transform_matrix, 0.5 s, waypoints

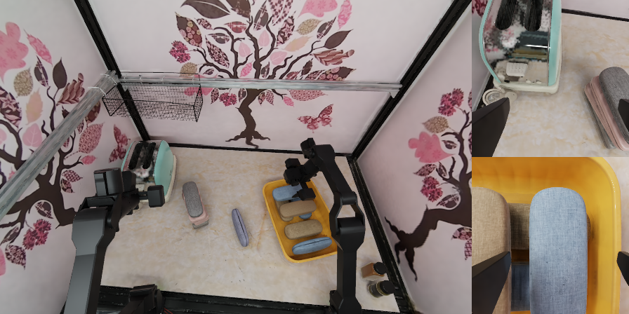R 446 -186 115, 0 34 -94, 95 28 10, 85. L 285 353 291, 70 12 -70, 16 -99 0, 86. Camera -43 18 885, 64 4 -77, 6 -100 0
right matrix: -0.297 0.955 -0.004 0.446 0.896 0.280 0.343 -0.186 0.329 0.098 -0.939 0.115; gripper: 0.085
left matrix: 0.695 0.163 0.700 0.285 0.111 -0.987 0.119 0.353 0.710 -0.005 -0.704 0.291; gripper: 0.086

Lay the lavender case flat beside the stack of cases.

right matrix: 0.167 0.965 0.205 0.430 0.935 -0.221 0.279 -0.236 0.314 0.145 -0.938 0.173
left matrix: 0.695 0.162 0.700 0.285 0.111 -0.987 0.119 0.353 0.710 -0.005 -0.704 0.291
